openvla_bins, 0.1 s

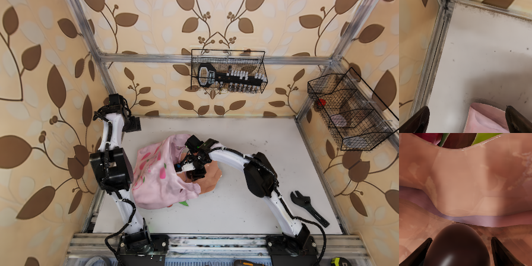R -40 206 979, -37 62 69, -30 -78 55, 68. L -352 -19 953, -12 23 97, 97 -19 16, 86. Camera 917, 1 -63 -77

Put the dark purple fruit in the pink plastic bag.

128 128 128 128 127 128 165 128 128 128 128 128 128 237
